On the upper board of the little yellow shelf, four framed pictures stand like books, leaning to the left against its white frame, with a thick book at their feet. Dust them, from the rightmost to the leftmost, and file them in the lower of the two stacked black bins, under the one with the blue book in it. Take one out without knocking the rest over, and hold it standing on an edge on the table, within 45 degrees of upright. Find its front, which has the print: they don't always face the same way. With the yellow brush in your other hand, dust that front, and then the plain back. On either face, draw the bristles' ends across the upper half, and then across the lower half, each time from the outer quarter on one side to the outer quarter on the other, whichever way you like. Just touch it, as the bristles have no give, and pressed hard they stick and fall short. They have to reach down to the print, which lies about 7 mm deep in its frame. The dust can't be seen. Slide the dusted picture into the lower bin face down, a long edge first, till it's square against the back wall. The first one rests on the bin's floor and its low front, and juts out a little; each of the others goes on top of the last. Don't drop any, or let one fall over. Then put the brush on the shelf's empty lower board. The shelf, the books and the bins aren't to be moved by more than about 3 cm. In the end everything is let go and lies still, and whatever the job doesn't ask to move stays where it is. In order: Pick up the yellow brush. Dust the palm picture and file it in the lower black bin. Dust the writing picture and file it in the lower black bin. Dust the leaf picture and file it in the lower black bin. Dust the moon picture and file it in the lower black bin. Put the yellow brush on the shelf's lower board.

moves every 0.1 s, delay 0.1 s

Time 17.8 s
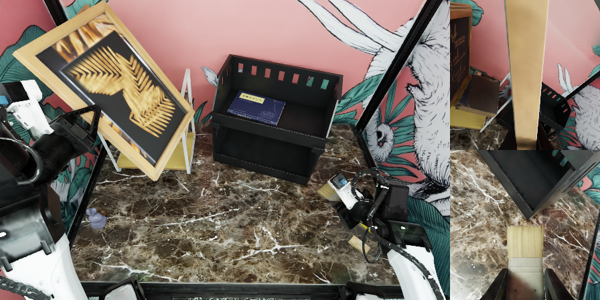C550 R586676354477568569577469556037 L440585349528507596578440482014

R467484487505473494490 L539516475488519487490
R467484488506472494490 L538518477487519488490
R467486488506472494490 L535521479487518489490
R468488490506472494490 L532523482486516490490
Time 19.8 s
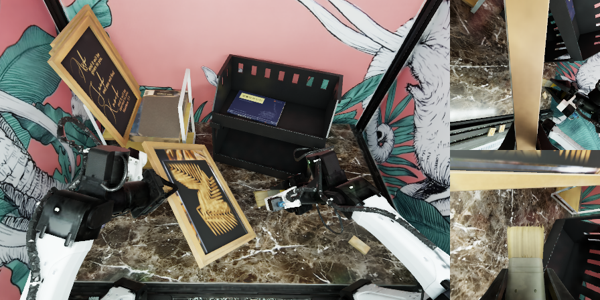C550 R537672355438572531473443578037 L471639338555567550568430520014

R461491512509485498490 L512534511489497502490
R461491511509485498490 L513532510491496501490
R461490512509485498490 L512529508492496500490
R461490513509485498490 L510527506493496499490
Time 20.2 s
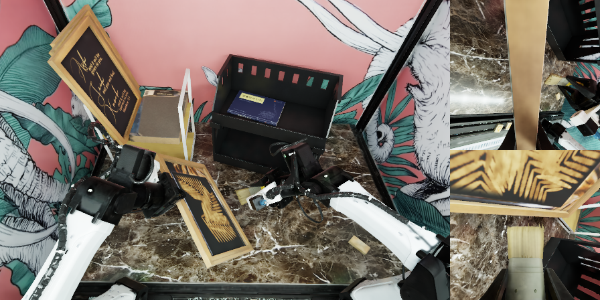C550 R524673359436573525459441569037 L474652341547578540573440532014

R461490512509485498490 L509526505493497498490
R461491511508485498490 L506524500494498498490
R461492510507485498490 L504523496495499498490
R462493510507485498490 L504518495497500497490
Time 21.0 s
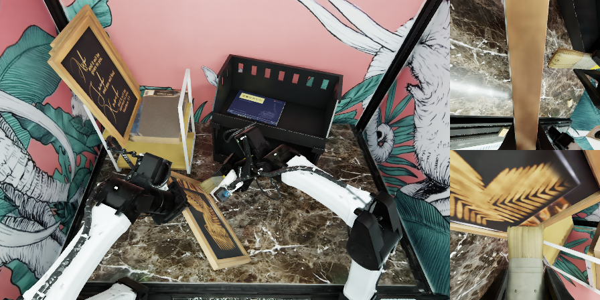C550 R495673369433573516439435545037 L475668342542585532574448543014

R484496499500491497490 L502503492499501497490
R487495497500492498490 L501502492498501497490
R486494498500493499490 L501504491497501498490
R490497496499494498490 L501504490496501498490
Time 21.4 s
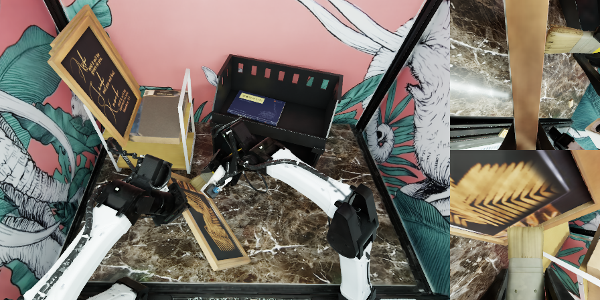C550 R487673373434574513435435539037 L474669342542585532574448543014

R493497497498495498490 L500505489496501498490
R495495498498497499490 L500506489495501498490
R496494498498497499490 L499507488495500498490
R497495497497498499490 L500507488495501498490
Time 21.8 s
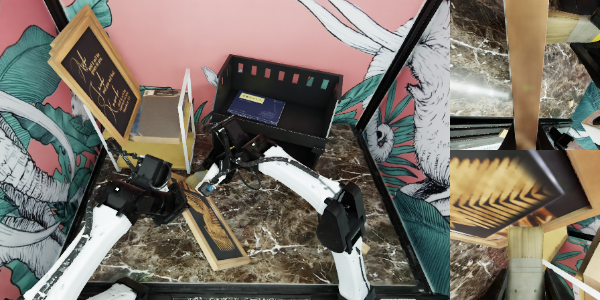C550 R483673374434574512434435537037 L474669342542585532574448543014

R496495497497498499490 L500508487494501499490
R497496497497498499490 L499509486494501499490
R498496496497498499490 L499509486494501499490
R501496495497498499490 L498509487494501499490
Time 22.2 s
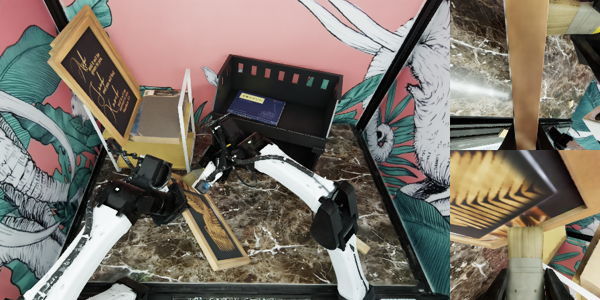C550 R481673376434574512433435536037 L474669342542585532574448543014

R503495493497498499490 L499509487494501499490
R504495492497498499490 L499509487494501499490
R504495493 L499509487494501499490
R503495493 L499509486494501499490
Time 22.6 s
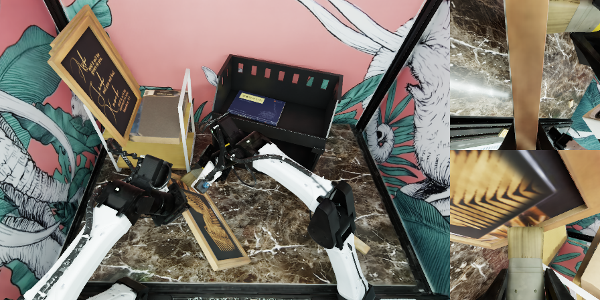C550 R481673376434575511433435537037 L474669342542585531573448544014

R502495494 L499508487495501499490
R502497495 L499505489496502500490
R501499496 L499503492497502500490
R500499498 L499502494497502501490
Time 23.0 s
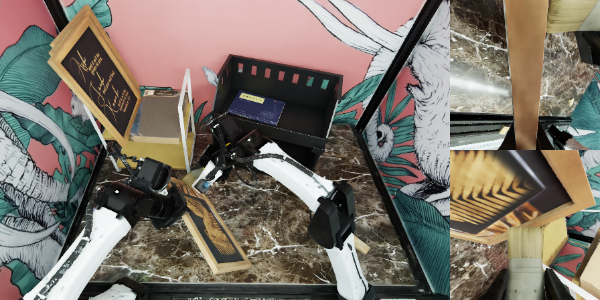C550 R481672375435575509432437537037 L474671340543586529573448545014

L499501497
L500501499
hold
hold
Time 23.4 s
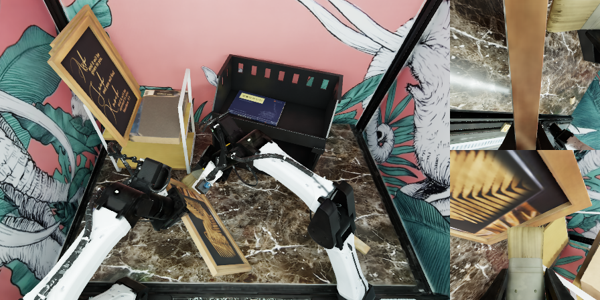C550 R481672374435575508432437537037 L474671339543586527573449545014

hold
R495504497 L500501500500500500490
R489509493502500500490 L500503501
R488509485 L500502501
R489508478 L500502501
R500501472 L500502501
R511489468502503500490 L501502502
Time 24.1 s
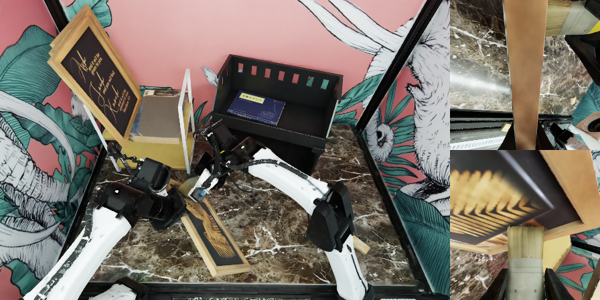C550 R478677370435576506431437536037 L474671339543586527573450546014

R518491458 L500501502
R521493455 L501501502
R522498455 L501501503
R522500457 L501501503
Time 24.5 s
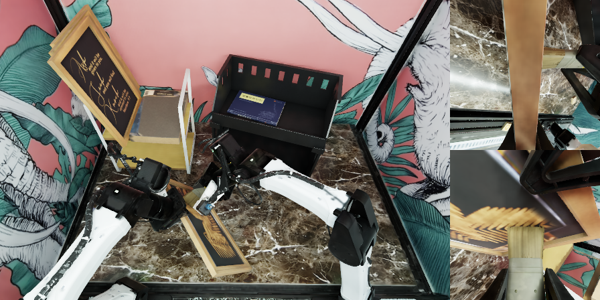C550 R484676359436576508430438536037 L474671338543587527573450546014

R522500458 L501501503
R522501458 L501501503
R523501457 L501501503
R523502457 L501500504
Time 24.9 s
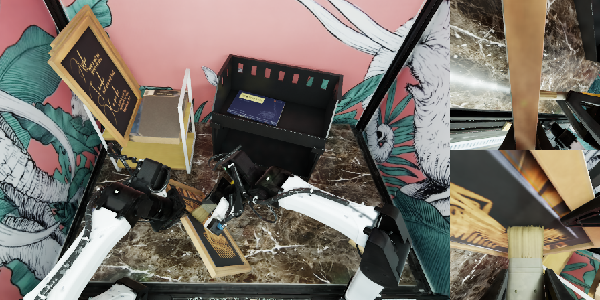C550 R492676346435576509431437535037 L474671338543587526573450546014

R524504457 L501500504
R525506457 L501500504
R526508457 L501500504
R526509458 L501500504
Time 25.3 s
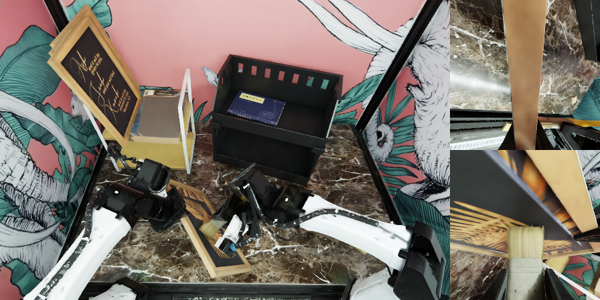C550 R499675334434575510431436534037 L474672338543586526574450545014

R526510459 L501499503
R526510460498502499490 L500499503
R523508469498502499490 L500499503
R521506479497502498490 L500499503
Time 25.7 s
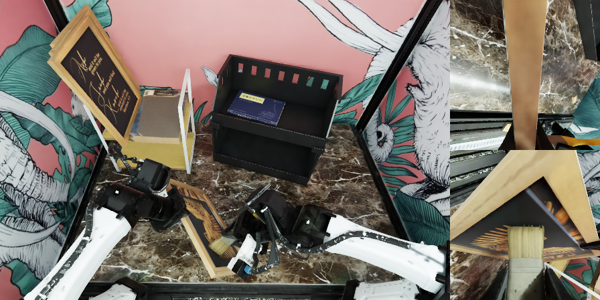C550 R506675323433574510432434533037 L474672338543586527574449545014

R520501501497502497490 L500498502
R521496518498502497490 L499498501
R514498532 L499498500
R504498540 L499498500
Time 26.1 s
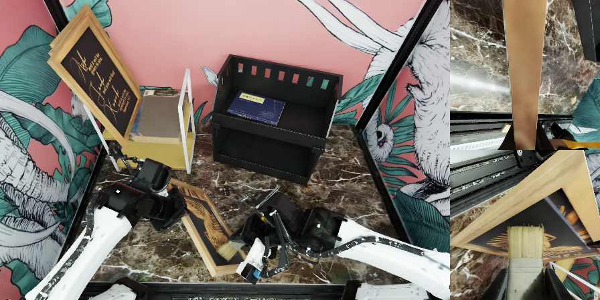C550 R512675323435576509431437536037 L474672339543586527573449545014

R495505540 L499498500
R492511539 L498498500
R489510539501498501490 L498498500
R486507539502498503490 L498498500
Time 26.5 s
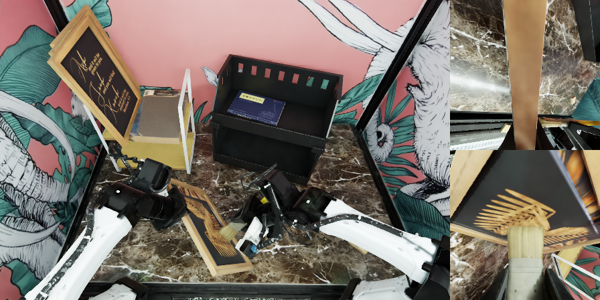C550 R511678336437577508430439538037 L474672339543586527573449545014

R483506541503498504490 L499498500
R482506542504498504490 L499498499
R482507542504498504490 L499498500
R483507542504499503490 L499498500
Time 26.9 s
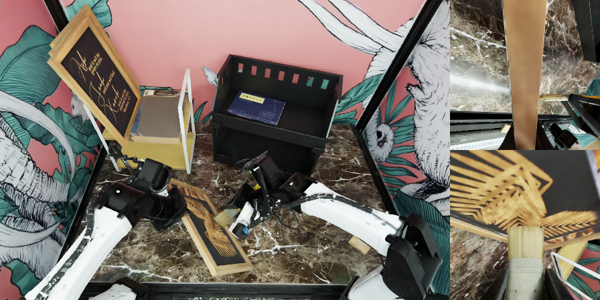C550 R507682349437577507430439538037 L474672339543586527573449545014

R483508543503499503490 L499498500
R484508543503499503490 L499498499
R484510542503499502490 L499498499
R484511541502499502490
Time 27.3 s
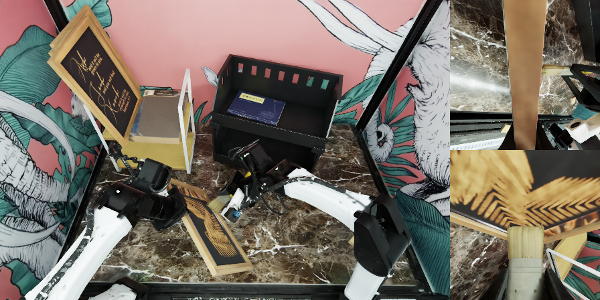C550 R501687362436577508431438537037 L474672339543586527573449545014

R483511539
R481514537
R480516534
R479515521
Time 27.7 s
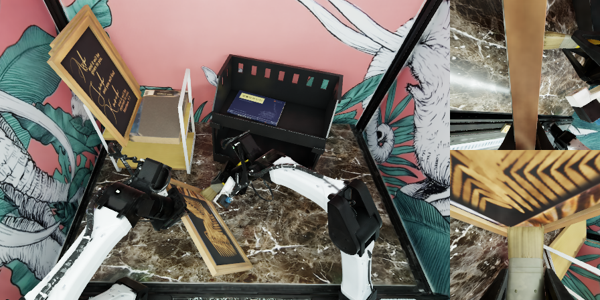C550 R495691375435575509431437536037 L474672339543586527573449546014

R480513509
R486507492
R488500483
R497498472
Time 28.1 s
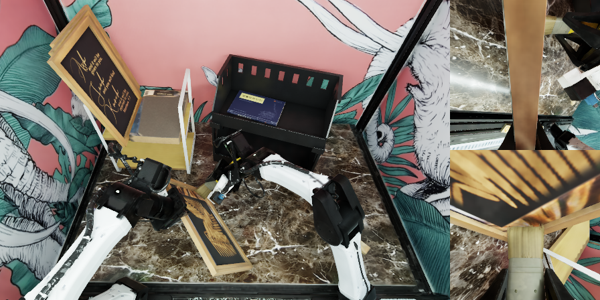C550 R489695378435575507431437535037 L474672339542586527573450546014

R510497465
R520498458 L502500501
R522498455 L502500502
R522500456 L502500502
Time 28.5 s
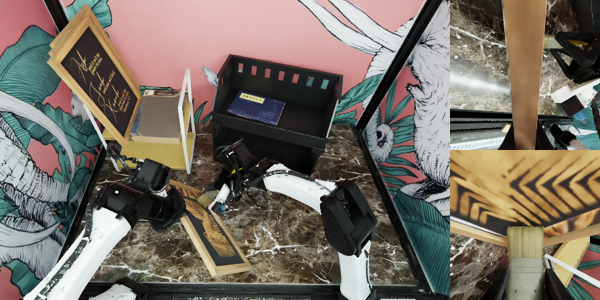C550 R492696368435575508431437535037 L473672338542587527573450547014

R523502457 L503500502
R523503457 L503500502
R523503456 L503500502
R523504455 L502500502
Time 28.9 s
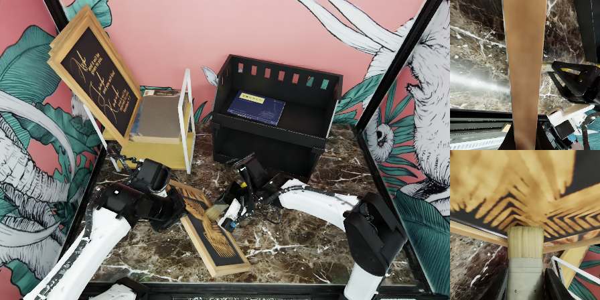C550 R500696356435575510432436535037 L473672338542587527573450546014

R524505455 L502500502
R525507454 L502500502
R526509454 L502500502
R527510453497501499490 L502500502
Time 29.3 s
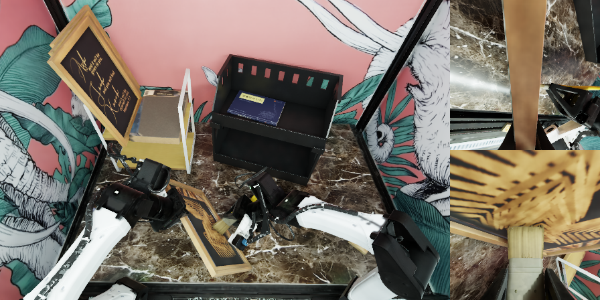C550 R507695345434574511432435534037 L473672338542587527573450546014

R527512453497501498490 L501500502
R527513454496501498490
R527514455496500497490
R525512464495500497490
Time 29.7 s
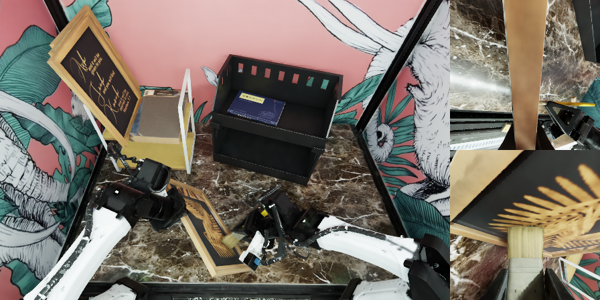C550 R514695333433573513434433533037 L474671339543586527573449546014

R523510472494500496490
R523504486494501496490
R522498496495501497490
R521493502496501498490 L499501498
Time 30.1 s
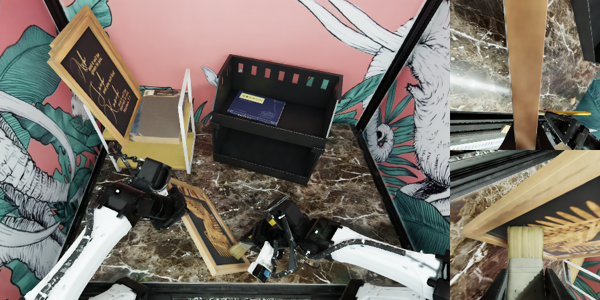C550 R520695327434574511432435534037 L474671339543586528573449545014

R516491504 L499501498
R509487502 L499501497
R506486500 L499501497
R506487500 L498501498
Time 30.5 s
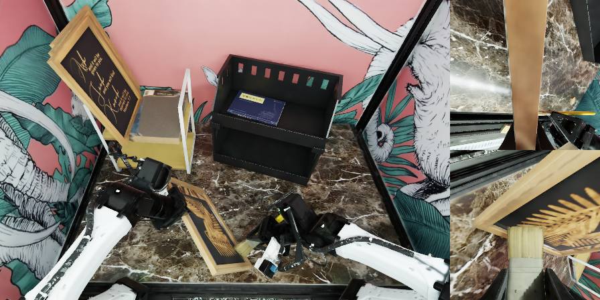C550 R524693328435575509432437536037 L474671340543586528573449545014

R506488501 L498501498
R506488501 L498501498
R506488501 L499501497
R506488501 L499500498
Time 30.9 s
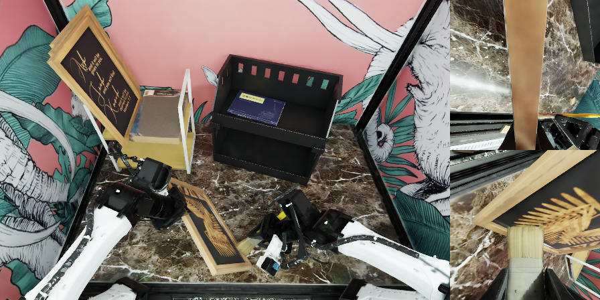C550 R525690329435576508431437536037 L474671339543586528573449545014

R505491500 L499500498
R505494500 L499500498
R504496499 L499500498
R503496500
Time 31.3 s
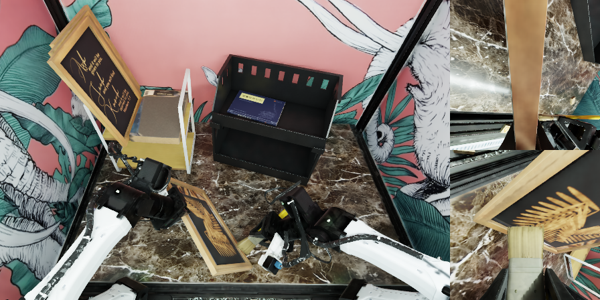C550 R525688329435576508431437536037 L474671339543586528573449545014

R502496500
R502495501
R502496501
R501498501
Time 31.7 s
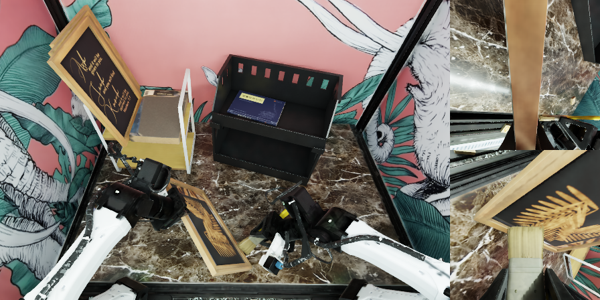C550 R526687329435575508431437536037 L474671339543586528573449545014

hold
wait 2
R506498503501501499490 L500491500
R511496506501503498490 L500482500
R519493510501505498490 L500468500
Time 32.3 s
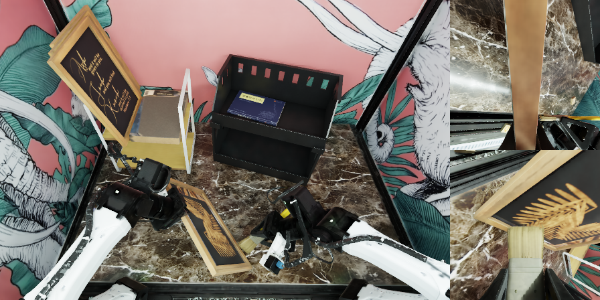C550 R527687329435575509432437536037 L474671339543586527573450546014

R523491512501506497490 L501457502
R528491513500506496490 L502454500501499497490
R529492511500506495490 L502457496501498496490
R530494510499506494490 L502462491501497494490
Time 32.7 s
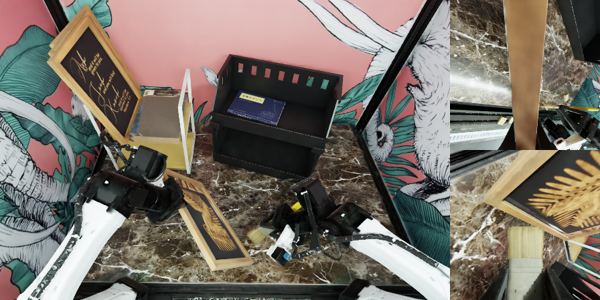C550 R534683335437576516434437541037 L474658339543585529572448545014

R530495507499506494490 L504463489500497492490
R529496507498506494490 L507462490503498489490
R527496506498506494490 L511459490505499486490
R524497504498506494490 L513460492508503485490
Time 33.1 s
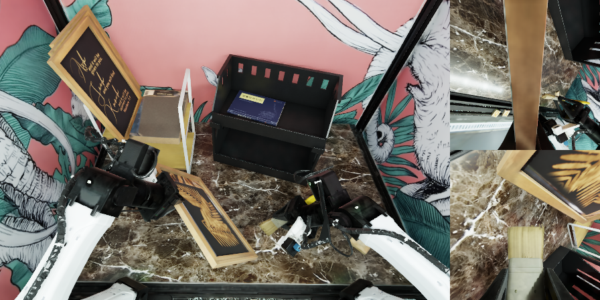C550 R543679339442578522435439546037 L473648336546583533568444547014

R522498503498506494490 L514460494511506486490
R521500502498506494490 L514465497514512490490
R521501503498506494490 L513469499517517494490
R520502503498506493490 L511476502529532505490
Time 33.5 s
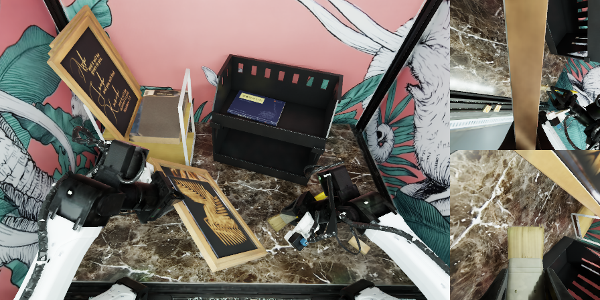C550 R549677341445580524437442551037 L475640333554576536565435540014

R518503504499506493490 L509481503539545514490
R516503503500506494490 L508483504548555521490
R516504503500506494490 L508484505553560525490
R515504503500506495490 L508485505555562527490
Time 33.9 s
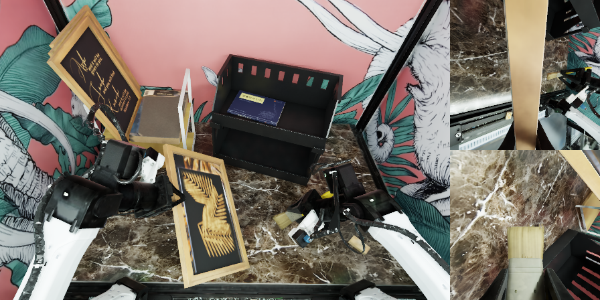C550 R553676342449582527438443554037 L475639333557574536581441494014

R514504503501505495490 L507485505556563527490
R511505504501505496490 L507485505557564528490
R510505504502504496490 L507485505557564528490
R508506504502503497490 L507485505557564528490
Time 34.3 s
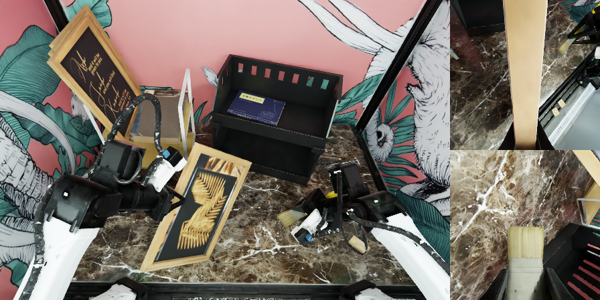C550 R555676343451582530439443556037 L475639333557574535568482429014

R507506505502503498490 L507485505557564528490
R504507506502502499490 L507485505558565528490
R501508507502501500490 L507485505558565528490
R496508508502500502490 L507485505558565528490
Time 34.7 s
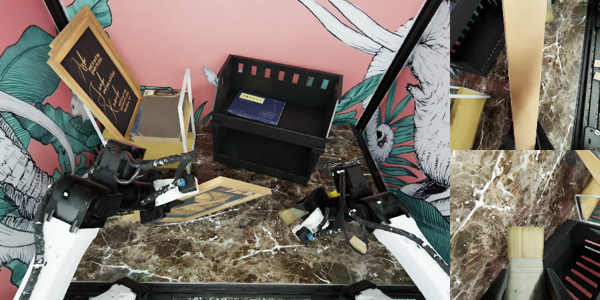C550 R556675344451581533441442555037 L475639333556575535512534407014

R493507508502498503490 L507485505557564528490
R487505510501496505490 L509489506548553523490
R482504511501495506490 L511494507539541519490
R475503513500493506490 L514502508529528513490
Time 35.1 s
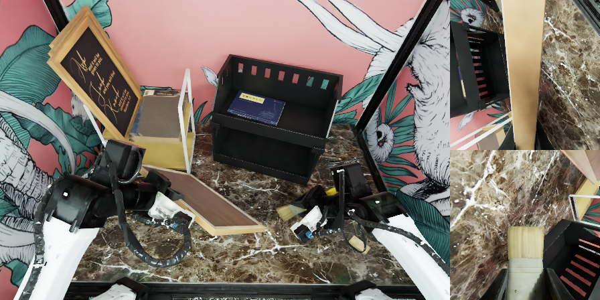C550 R555674347448578534442438553037 L475639332556575535453564440014

R471499515501492507490 L516509510522518510490
R464496517500491507490 L516514514517510506490
R460491519501492507490 L517515518514505504490
R457489520501492506490 L516515520512501501490
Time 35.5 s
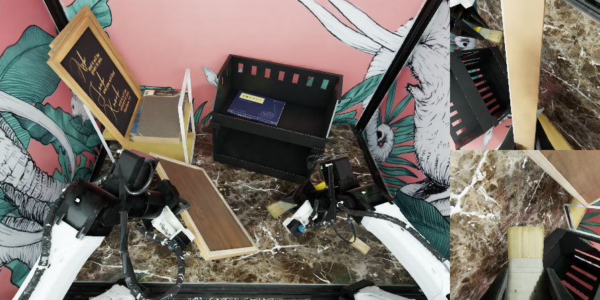C550 R547675351442576529441436549037 L479646330554578533433563460014

R456490520501493506490 L517515519510499500490
R456492520500494505490 L515514518508497498490
R456493520499494504490 L514514516507496497490
R455494519498494503490 L510512514506496496490
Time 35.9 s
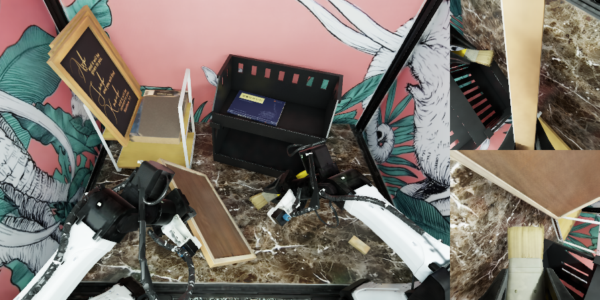C550 R534672357436573523439434544037 L481656330549581532429559461014

R455494518498495502490 L508511512506497497490
R455496516498495501490 L507505513506498496490
R456498515498496501490 L508502513507498496490
R457501514497497500490 L508501513506499496490
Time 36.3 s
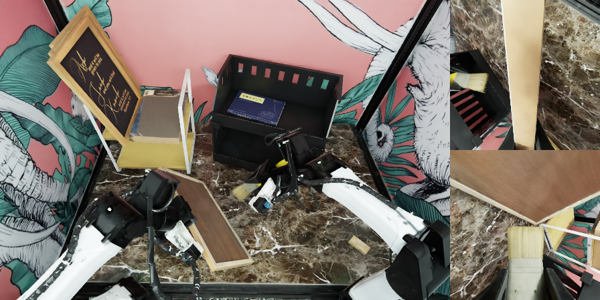C550 R520669363433572518437433539037 L481664330547583531428556459014

R458504513497497499490 L507502511506499496490
R457506511496497498490 L504506507503499498490
R458508510496498497490 L501509504500499500490
R459511509496498496490 L499511502498499502490
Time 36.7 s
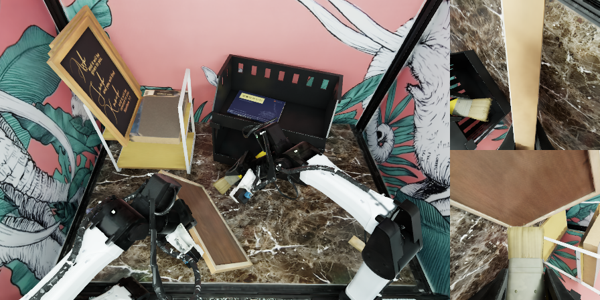C550 R505668367431571514436432536037 L480668329546584530428554457014

R462513508496499495490 L498512500497499503490
R474514505497501495490 L499510500497499502490
R479514505497502495490 L500507502
R482514505497502495490 L501504504
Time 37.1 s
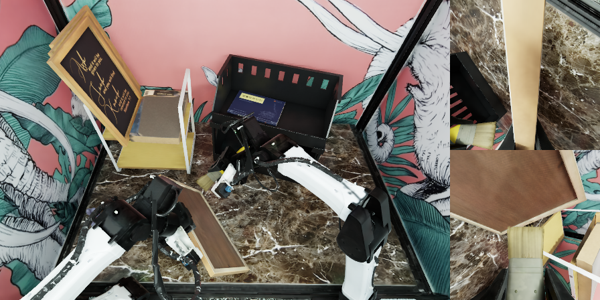C550 R493668370431572510434433534037 L480670328544586527427551455014

R480512508498502496490 L501504504
R482514506498502496490 L501504504
R487515504498502496490 L502504504
R489513505498502496490 L502504504
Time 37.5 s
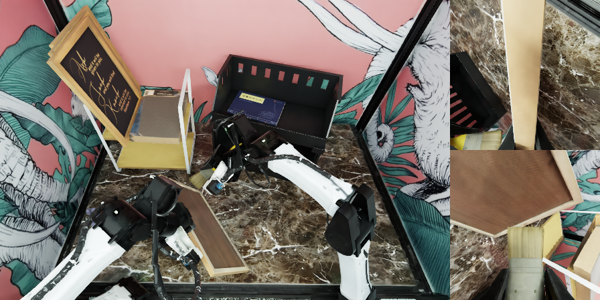C550 R488668372431572509434433534037 L479670328544586527427551455014

R490511506498502496490 L502503503
R490511506498502496490 L501502503
R491513504498502496490 L501501503
R491514503498502496490 L500501502
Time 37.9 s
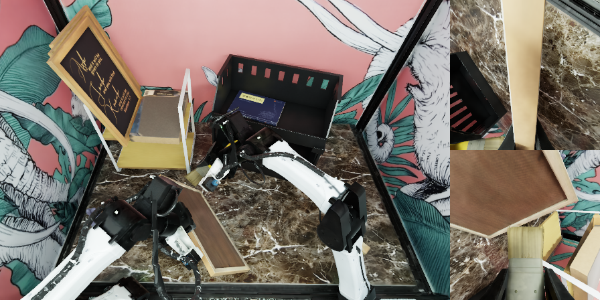C550 R485667374431572509434433534037 L480671328544586527427552455014

R493514502498502496490
R494514502498503496490
R497514501498503496490
R497513500499502496490
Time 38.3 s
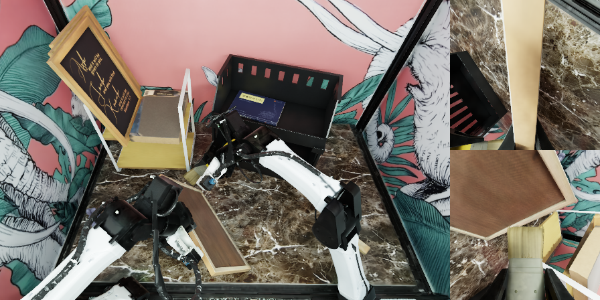C550 R483668375432572509434434535037 L480671329544585527427552455014

R497513500499502496490
R497513500499502496490
R497512500499502497490
R499508501
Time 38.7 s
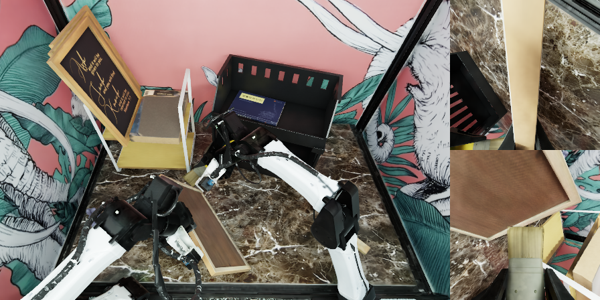C550 R483670375433574509433435536037 L480671329544585527427552455014

R501503501
hold
hold
hold
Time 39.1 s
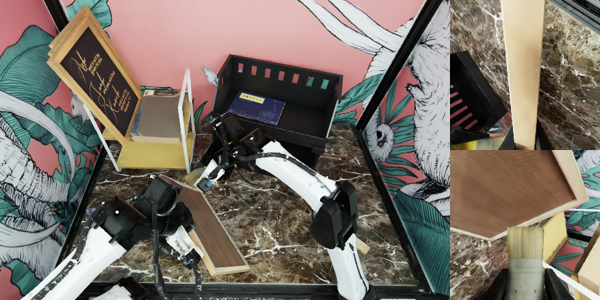C550 R483671375435575509432436537037 L480671329544585527427552455014

hold
R493506497 L500501500
R486511493500499499490 L500502501
R485510485 L500503501
R485507479 L500503501
R498503472 L500502501
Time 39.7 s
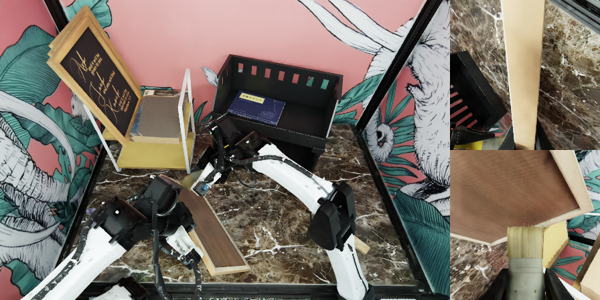C550 R480674372436576508431438537037 L480671329544585527427552455014

R509492468 L500503500
R517491459 L501501501
R517488454502499503490 L501501501
R517489454501498504490 L501501501
